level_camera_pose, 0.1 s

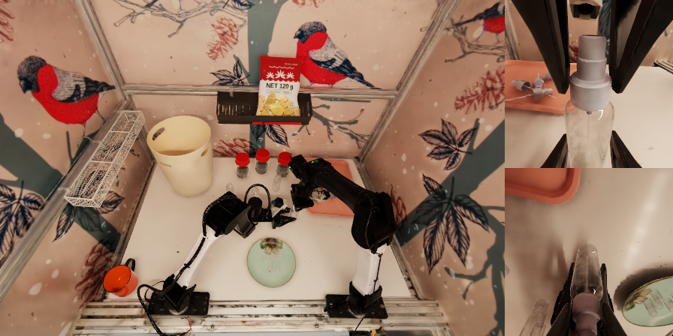R 205 796 490, -8 100 0, 14 1 -99, 28. L 196 866 489, 100 5 6, 6 -1 -100, 35. Camera 916, 2 75 66, 100 -3 0
R551699372492600500514501401028 L549717372600505506506499400035

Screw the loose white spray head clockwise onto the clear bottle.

R551699372490599500554506416041 L549717372600506505505500400014
